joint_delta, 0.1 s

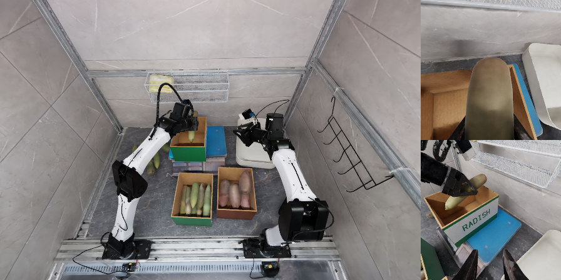R joints 0 86 78 -22 -42 -22, 426 -193 325, 65 67 -37, 72 -69 1, 30. L joints -29 128 132 -44 -4 -20, 539 20 259, 70 -30 -65, -22 -95 22, 40. Camera -109 -72 913, 63 1 -78, -1 -100 -2

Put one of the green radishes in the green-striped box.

R500500500500500500501 L502463358606536505493
